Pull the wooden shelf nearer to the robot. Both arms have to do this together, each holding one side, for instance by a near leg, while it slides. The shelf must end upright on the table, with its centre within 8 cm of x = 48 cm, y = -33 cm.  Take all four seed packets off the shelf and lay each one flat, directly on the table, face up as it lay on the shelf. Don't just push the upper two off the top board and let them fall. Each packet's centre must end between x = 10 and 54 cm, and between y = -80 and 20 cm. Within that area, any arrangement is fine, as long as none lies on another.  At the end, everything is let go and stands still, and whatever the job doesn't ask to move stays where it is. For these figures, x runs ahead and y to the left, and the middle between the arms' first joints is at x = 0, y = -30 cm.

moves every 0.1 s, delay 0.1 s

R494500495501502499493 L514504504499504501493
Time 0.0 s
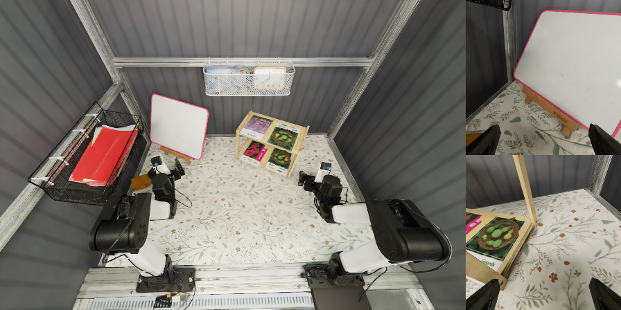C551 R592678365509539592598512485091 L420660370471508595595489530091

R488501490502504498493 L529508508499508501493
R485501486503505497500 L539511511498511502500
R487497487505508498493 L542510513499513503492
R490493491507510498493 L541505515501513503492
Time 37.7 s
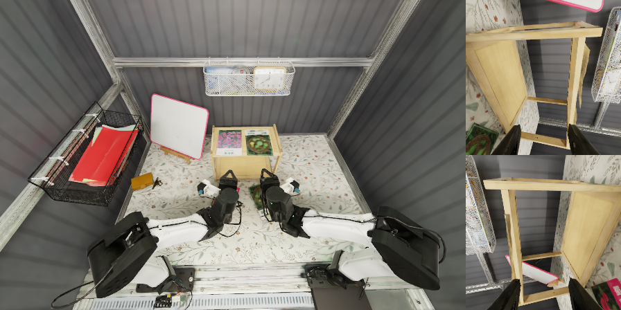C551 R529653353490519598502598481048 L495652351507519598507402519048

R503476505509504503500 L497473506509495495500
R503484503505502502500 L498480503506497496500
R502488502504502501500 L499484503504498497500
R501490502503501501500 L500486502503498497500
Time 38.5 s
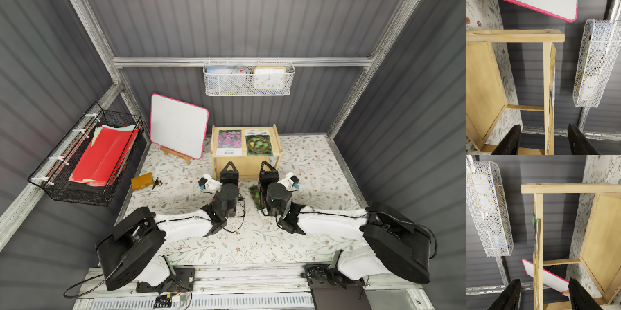C551 R529648354492512599499599488048 L494646352503511599502401511048

L501498500
L501498500
hold
hold
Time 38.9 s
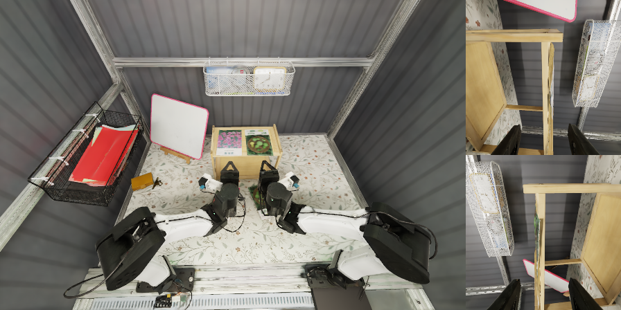C551 R529647354493511599499599489048 L494646352503511599502401511048

hold
R500500515 L500500514
R499500530 L500500528500499499500
R498502529 L500502529
R493508530499497498500 L504510533
R492509532499496498500 L505514535497503502500
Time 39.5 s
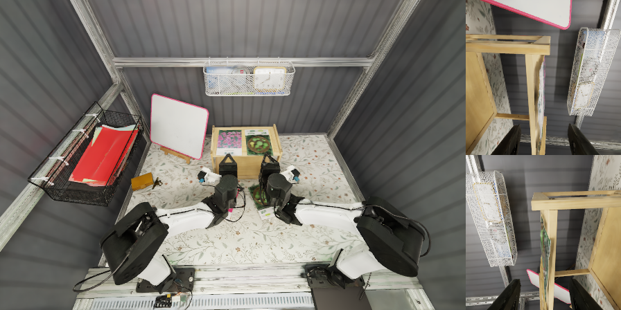C551 R532645363497510599497599490048 L492643360499509600499400509048

R490507526499496498500 L505512529497503502500
R492506530499496499500 L505512532497504502500
R492506532499496499500 L507514534497504503500
R491509526498496499500 L507516529497504503500
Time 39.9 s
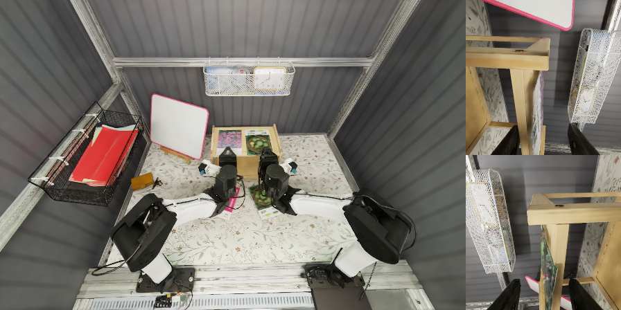C551 R531645372497509600497600491048 L492642370499509600498400509048

R492517516498496498500 L506520519497504503500
R493523506497496497500 L506524508497504502500
R492527501497496497500 L507528504497504502500
R493527498498496498500 L506531502498503502500
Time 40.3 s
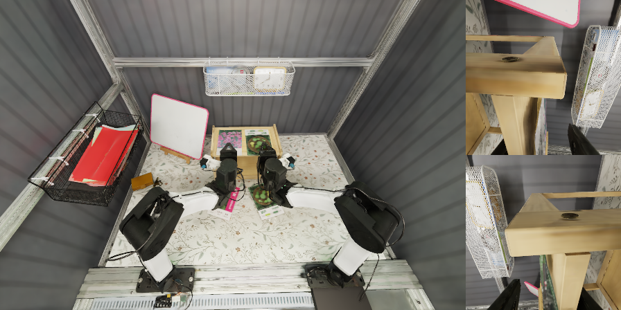C551 R531647378497510599497599490048 L492644376500510600499400510048

R494521497499497499500 L504525500
R496519497498497499500 L502521499
R496516490498497499500 L502518491
R497515485498497498500 L502518486498502501500
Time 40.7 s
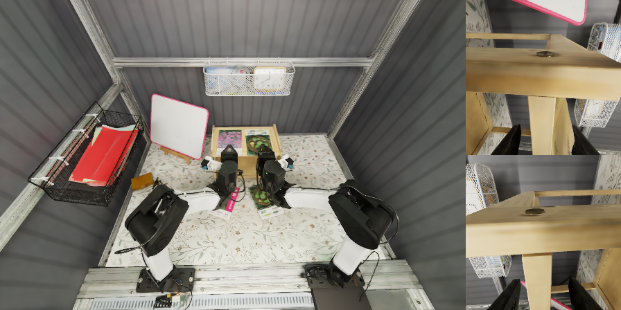C551 R531649379496509599497600491048 L493647376501509600499400509048

R496515481498497498500 L502518482497502502500
R495508485 L502511486
R497506485 L502505486
R498506486 L500505487
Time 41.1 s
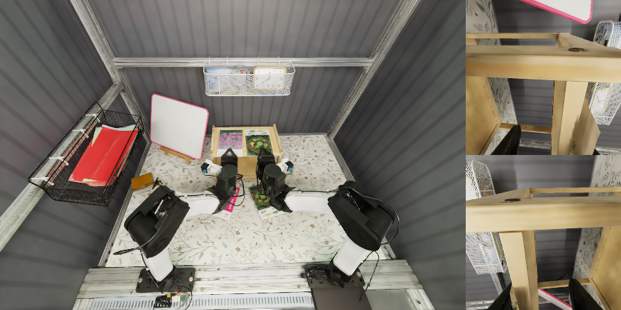C551 R530651375494510599498599490048 L493650373502511599501401511048

R499506485 L499506486
R499507485 L499505486
R500506485 L499505486
R500506486 L499505486
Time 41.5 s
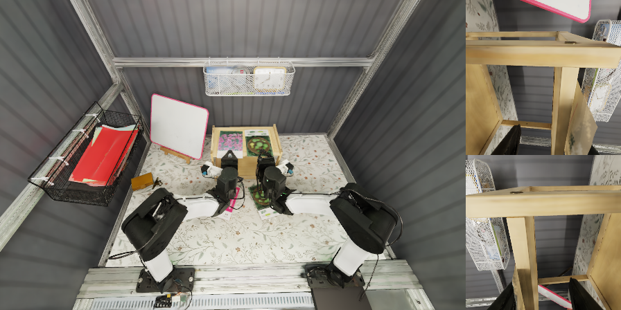C551 R530651373494510599498599490048 L493650370502511599502401511048

R500507489 L499506489
R500507491 L499506492
R500506493 L498506495
R500506493 L498505495
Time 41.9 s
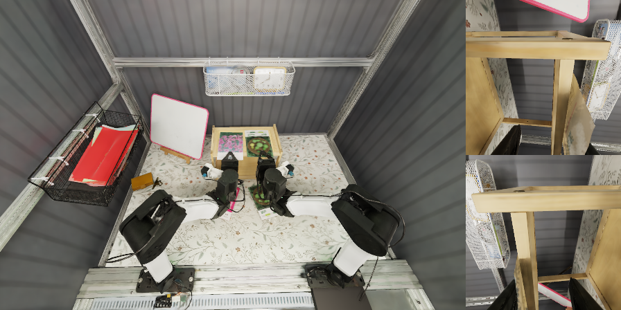C551 R530651371494510599498599490048 L493650368502511599502401511048

R500506494 L498505495
R500507493 L499505496
R500506495 L500503497
R500506497 L500503499
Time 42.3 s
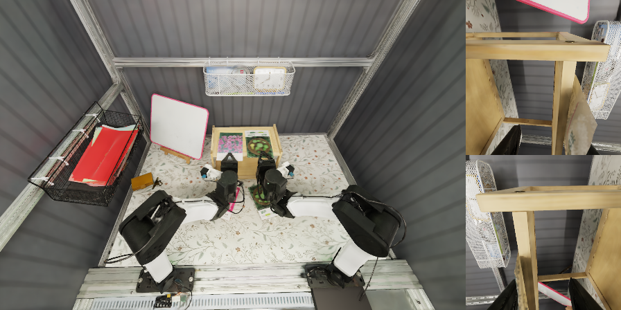C551 R530651370494509599498600490048 L493651367502511599502401511048

R500506498 L500503499
R500506499 L500503500
R500506499 L500503500
R500506499 L500503500
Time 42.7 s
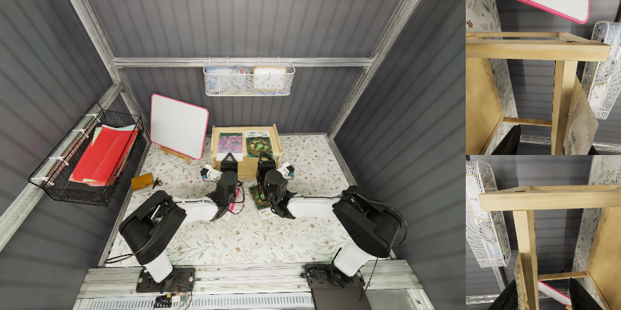C551 R530651370493509599498600490048 L493651367502511599501401511048

R500505499 L500503500
R500505500 L500503500
R500505500 L500502500
R500505500 L500502500
R500505500 L500502500
R500505500 L500502500
R500505500 L500502500
R500505500 L500502500
R500505500 L500502500
R500504500 L500502500
R499504500 L500502500
R500504500 L500502500
R500503500 L500502500
R499503500
R499503500
R500502500
R500502500
R500502500
R500502500
R500502500
R500502500
R500502500
R500502500499500500516 L500501500500500500516
R500502500499500500516 L500501500500500500516
R500500500500500501508 L500499500501500499508
R499496501 L501494501502500498500
